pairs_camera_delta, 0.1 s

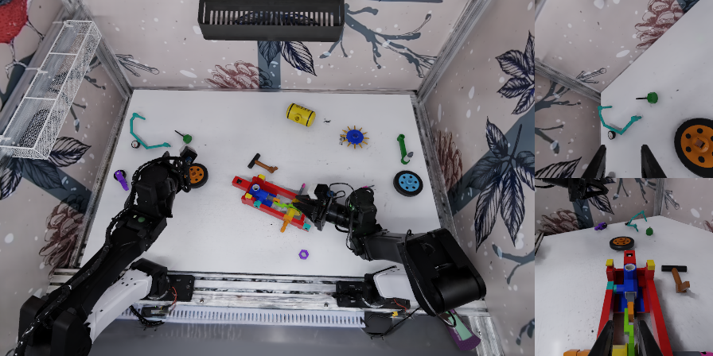R 89 68 861, -89 -27 37, 43 -78 45, 21. L -269 -56 835, -9 -70 71, 70 47 54, 28. Camera 908, -1 -45 -89

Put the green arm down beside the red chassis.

R: position x=-1 y=-10 z=-10 rotation rx=+4.1 ry=-1.1 rz=+0.6 grip=+1 | L: position x=+0 y=+0 z=+0 rotation rx=+0.1 ry=+0.1 rz=+0.0
